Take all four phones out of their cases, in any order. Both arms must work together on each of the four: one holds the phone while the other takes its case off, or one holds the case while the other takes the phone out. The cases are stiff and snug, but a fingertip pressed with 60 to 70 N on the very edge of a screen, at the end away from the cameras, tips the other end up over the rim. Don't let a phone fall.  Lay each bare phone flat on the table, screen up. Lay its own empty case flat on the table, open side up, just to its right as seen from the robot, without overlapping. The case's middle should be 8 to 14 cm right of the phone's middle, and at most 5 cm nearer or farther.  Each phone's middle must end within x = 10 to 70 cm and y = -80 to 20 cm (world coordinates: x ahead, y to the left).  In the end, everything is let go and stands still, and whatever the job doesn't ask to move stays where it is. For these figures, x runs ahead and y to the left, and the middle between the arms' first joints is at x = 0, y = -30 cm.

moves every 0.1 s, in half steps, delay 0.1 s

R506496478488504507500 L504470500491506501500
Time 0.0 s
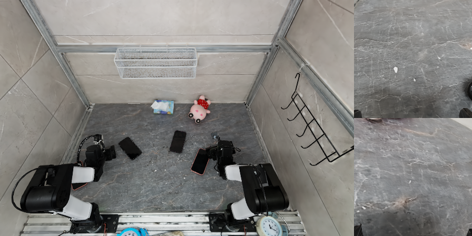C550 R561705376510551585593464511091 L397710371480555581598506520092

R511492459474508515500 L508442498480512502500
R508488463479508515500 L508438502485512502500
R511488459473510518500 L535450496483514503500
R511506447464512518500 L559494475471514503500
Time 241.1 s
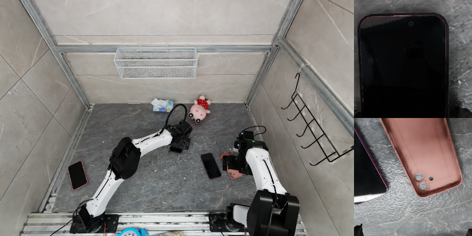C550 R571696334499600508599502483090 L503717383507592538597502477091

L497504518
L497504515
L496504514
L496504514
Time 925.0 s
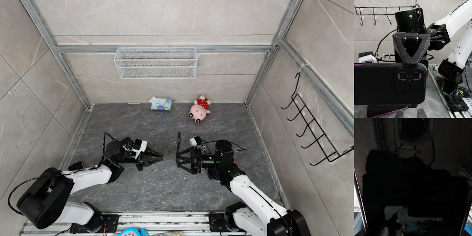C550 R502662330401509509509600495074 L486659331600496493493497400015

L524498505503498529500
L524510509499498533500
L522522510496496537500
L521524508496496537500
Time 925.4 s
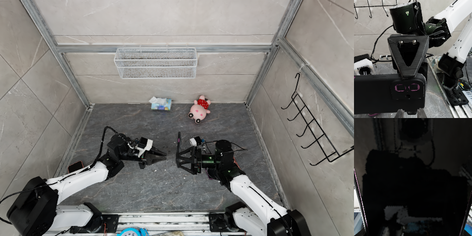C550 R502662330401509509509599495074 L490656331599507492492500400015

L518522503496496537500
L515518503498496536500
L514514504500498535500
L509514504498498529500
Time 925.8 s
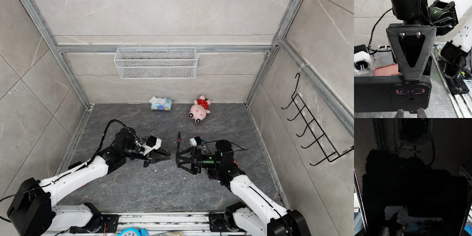C550 R502662330401509509509599495074 L494657332597523493493499400015

L509518504498498529500
L511524503497498530500
L512518505496498525500
L507512505498498517500
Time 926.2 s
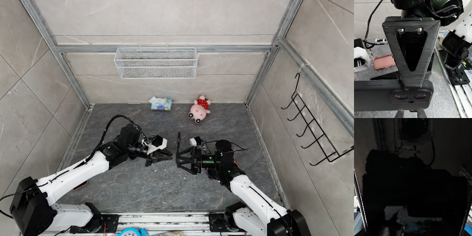C550 R502662330401509509509599495074 L496657332593536493493499400015

L503510505497498511500
L503508505497498506500
L505500504
L506496506
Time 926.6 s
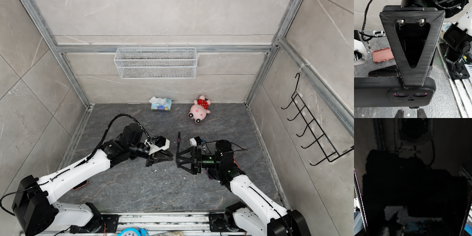C550 R502662330401509509509599495074 L496659332591540493494498400015

L505494504
L506494506
L505494504
L504496502
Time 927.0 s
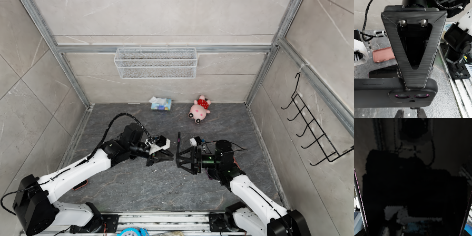C550 R502662330401509509509599495074 L496659332591540494494498400015

hold
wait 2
L503498498
L507498496
L511496496
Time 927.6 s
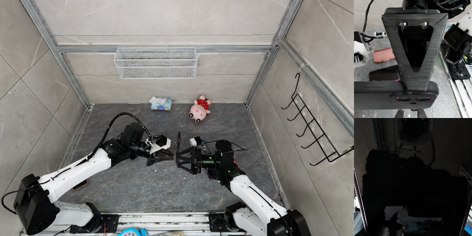C550 R502662330401509509509599495074 L497659332591540493493498400015

L512496497
L513496502
L511496503
L507496505
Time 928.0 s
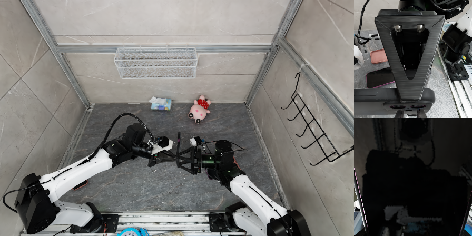C550 R502662330401509509509599495074 L498659331591541492493498400015

L505494504
L503492505
L503490505
L503490505
L503492505
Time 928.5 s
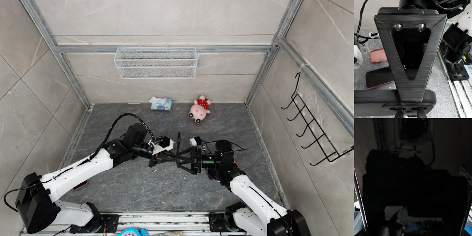C550 R502662330401509509509599495074 L499659331591541493493497400015

L502494503
L501496502
hold
hold
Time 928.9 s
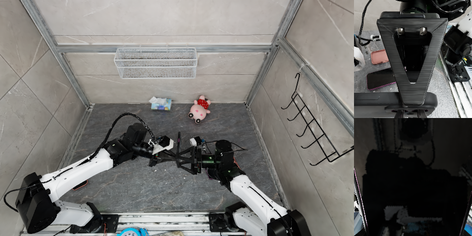C550 R502662330401509509509599495074 L499659331591541493494497400015

L503494501503500498500
R497500499 L504492500502502496500
R497502499499498498490 L508490498504502495500
R497502499 L510488497506504494500
L510488497506504494500
L508488498506504494500
L510488497506504494500
L510488497506504494500
L508488498506504494500
L508486498506504494500
L508486498506504494500
L508486498506504494500
R496500498 L510484497506504494500
R496502498 L510480494507506491500
R496502498 L513476495508506490500
R494502497 L517474493508508490500
R494502497 L515474494508508490500
R494502497 L515474494508508490500
R494502497 L514474492508506490500
R494502497 L514474492508506490500
R494502497 L514474492508508490500
R495502496 L514474492508508490500
R495502496 L514474492508508490500
R494502497 L514474492508508490500
R496500498 L503486498506504494500
R497500499 L492498502502500499500
R497498499 L480498505
R498498501 L469500507
L461500504
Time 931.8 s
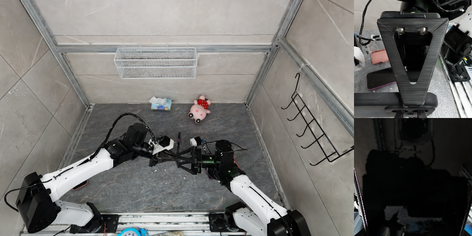C550 R502663330401510509509599494074 L499659332591541493494498400015

R498494501 L455504498
R499492503 L456508489
R499490503 L459514482495504503500
R499490503 L460524479490504506500
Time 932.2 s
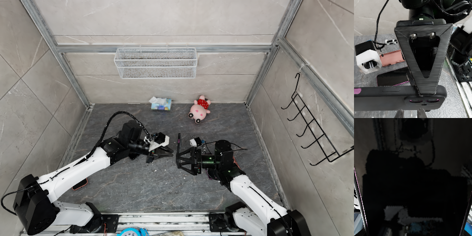C550 R502663330401511508510599493074 L495656335593538497495503400015

R499490503 L460530479488504507500
R499492503 L459532478486504508500
R499496503 L461532477486504508500
L467528475486504508500
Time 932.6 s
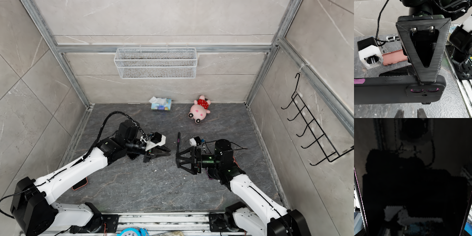C550 R502662330401510508510599494074 L492656335593537497495504400015

L474528476488504507500
L477528476486504508500
L478528478486504508500
L478528478486504508500
